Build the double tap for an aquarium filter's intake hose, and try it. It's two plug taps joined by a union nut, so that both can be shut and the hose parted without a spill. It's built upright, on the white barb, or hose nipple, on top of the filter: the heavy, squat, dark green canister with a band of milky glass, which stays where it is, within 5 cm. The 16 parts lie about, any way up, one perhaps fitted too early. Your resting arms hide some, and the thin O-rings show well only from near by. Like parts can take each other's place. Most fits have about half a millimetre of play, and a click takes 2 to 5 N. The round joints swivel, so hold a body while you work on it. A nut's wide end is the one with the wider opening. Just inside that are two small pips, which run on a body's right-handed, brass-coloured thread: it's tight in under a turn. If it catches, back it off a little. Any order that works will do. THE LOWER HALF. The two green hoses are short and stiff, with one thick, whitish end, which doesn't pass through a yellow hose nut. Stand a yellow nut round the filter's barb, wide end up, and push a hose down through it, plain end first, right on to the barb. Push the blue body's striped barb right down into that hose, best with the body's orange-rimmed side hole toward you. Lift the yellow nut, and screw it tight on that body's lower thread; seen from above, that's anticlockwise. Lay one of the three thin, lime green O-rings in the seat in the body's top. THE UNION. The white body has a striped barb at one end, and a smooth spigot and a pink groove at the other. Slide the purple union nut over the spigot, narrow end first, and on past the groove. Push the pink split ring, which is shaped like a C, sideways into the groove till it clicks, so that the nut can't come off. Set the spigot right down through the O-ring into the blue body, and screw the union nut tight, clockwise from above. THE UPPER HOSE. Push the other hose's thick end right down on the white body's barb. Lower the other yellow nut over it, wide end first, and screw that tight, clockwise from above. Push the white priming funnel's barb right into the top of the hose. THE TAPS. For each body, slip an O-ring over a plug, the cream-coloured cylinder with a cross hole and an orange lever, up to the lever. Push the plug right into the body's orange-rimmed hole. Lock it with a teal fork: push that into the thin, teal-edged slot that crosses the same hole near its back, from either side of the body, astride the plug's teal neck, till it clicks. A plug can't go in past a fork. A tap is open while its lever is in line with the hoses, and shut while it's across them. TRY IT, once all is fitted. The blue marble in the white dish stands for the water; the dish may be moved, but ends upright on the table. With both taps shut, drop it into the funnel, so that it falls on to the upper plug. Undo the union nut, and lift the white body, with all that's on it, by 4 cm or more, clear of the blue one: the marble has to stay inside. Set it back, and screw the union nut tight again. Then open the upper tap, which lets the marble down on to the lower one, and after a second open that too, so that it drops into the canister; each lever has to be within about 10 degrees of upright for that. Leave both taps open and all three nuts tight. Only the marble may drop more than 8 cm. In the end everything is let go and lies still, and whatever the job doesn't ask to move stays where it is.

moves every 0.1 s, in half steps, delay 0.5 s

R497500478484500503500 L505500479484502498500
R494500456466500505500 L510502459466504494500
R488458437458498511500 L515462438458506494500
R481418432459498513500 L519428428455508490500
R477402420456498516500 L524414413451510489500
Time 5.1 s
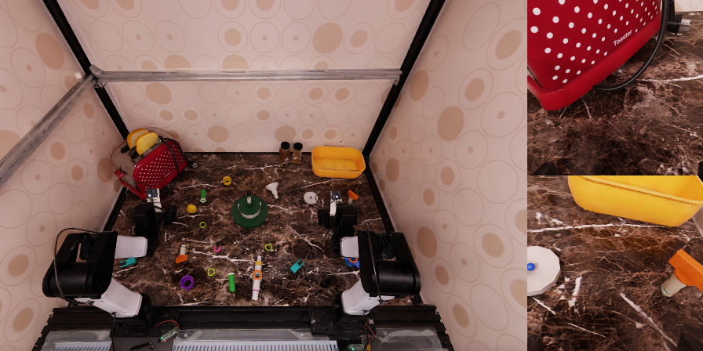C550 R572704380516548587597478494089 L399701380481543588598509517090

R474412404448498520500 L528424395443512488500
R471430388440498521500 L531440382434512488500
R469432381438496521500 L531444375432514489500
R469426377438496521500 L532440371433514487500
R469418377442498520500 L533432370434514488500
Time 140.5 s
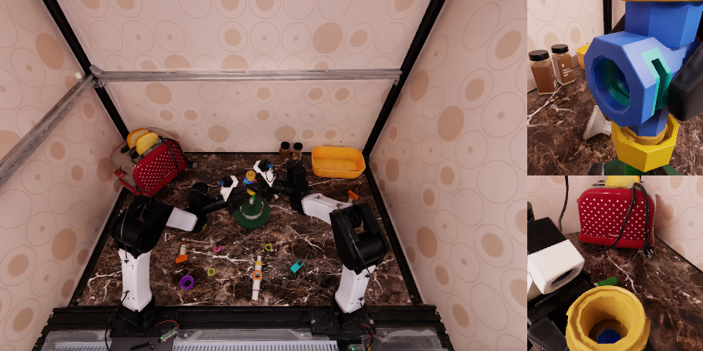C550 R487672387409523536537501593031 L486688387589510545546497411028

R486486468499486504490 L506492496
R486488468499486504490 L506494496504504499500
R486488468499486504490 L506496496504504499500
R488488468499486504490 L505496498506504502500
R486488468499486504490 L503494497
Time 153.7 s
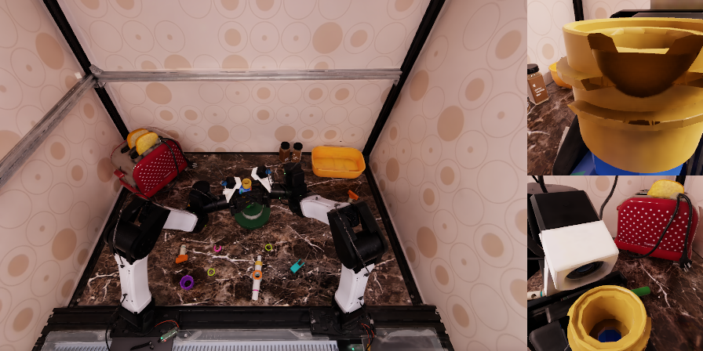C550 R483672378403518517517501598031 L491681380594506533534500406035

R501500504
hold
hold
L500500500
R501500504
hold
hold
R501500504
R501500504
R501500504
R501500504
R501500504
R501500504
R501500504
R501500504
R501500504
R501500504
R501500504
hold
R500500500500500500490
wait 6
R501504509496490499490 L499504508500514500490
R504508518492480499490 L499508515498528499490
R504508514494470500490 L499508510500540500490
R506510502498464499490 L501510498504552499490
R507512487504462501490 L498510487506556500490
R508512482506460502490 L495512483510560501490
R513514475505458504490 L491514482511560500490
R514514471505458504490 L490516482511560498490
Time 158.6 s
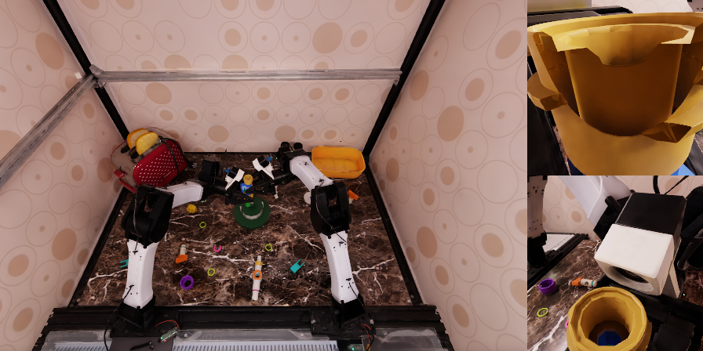C550 R484671380406513470471509595031 L493681378597507477477493403035

R499506508517500493490 L488502521513498494490
R499506508517500493490 L488500521511498493490
R499506508517500493490 L488502521511498493490
R499506508517500493490 L486502521513498494490
R499506508517500493490 L488502521515498495490
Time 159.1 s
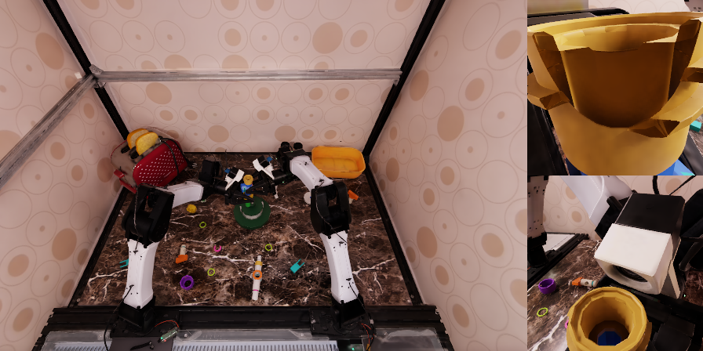C550 R484671379406513470471509595031 L493681378597507476476495403035

R499506508517500493490 L488502521514496496490
R491498526525510496490 L495484526520490492490
R481492542531520496490 L502468530525482490490
R480490544535520497490 L504466531527482490490
R482486547529528497490 L502468537524468491490
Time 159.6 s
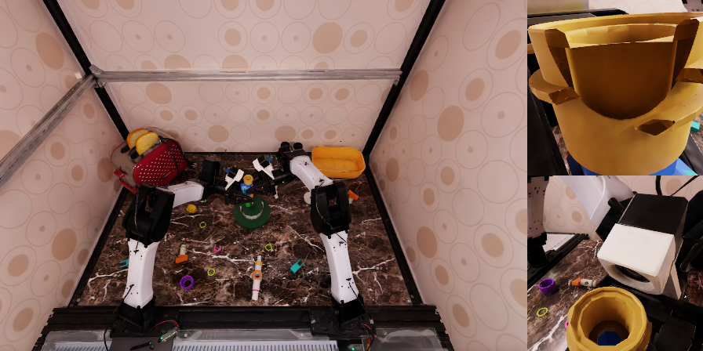C550 R484671379406513470471509595031 L493681378597506475475494403035

R485482543525536500490 L498470542522456493490
R489484538527544501490 L500470542523446493490
R492486540523550500490 L497472545521442495490
R494486542516552502490 L497470545517442493490
R496488541514552503490 L497470545515442493490
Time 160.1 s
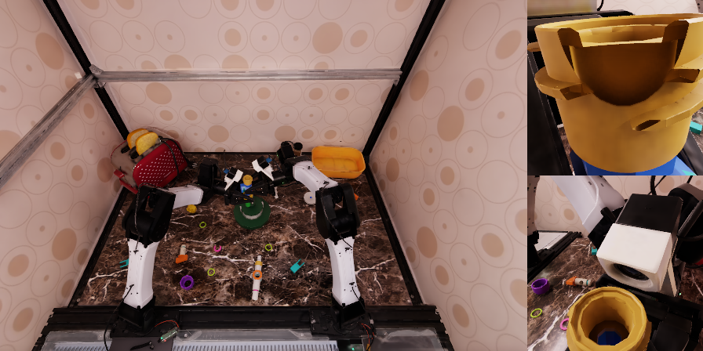C550 R483671380404515476477510597031 L493681378597504477478495403035

R500488542512552502490 L495470545515442493490
R503490541510552501490 L495468545515442493490
R505494535508550501490 L495472539515444495490
R506496532504550501490 L496474535512448496490
R507496530502542501490 L494480530510456497490
